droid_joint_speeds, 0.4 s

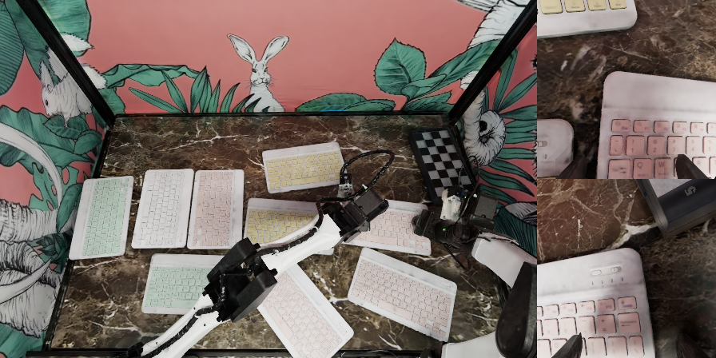R joints -19 97 44 -11 -14 4, 348 -384 23, 49 7 -87, -29 -93 -24, 66. L joints -54 149 127 -38 -16 -50, 380 -175 22, 49 -24 -84, -8 -97 23, 66. Camera 38 31 865, 48 2 -88, 0 -100 -2

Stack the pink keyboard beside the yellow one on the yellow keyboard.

[0.12, -0.02, -0.04, 0.01, 0.00, 0.11, 0.28, -0.03, 0.06, 0.12, 0.00, 0.07, -0.02, 0.28]
